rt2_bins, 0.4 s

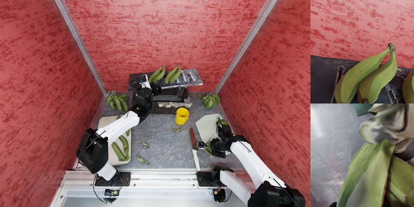R 152 -330 57, 7 -3 -100, 98 -21 8, 36. L 476 86 358, 100 -8 3, -9 -95 30, 90. Camera -51 59 797, 63 -1 -77, 0 -100 1

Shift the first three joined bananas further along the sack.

0 127 128 151 128 130 128 175 128 128 128 128 128 128 0
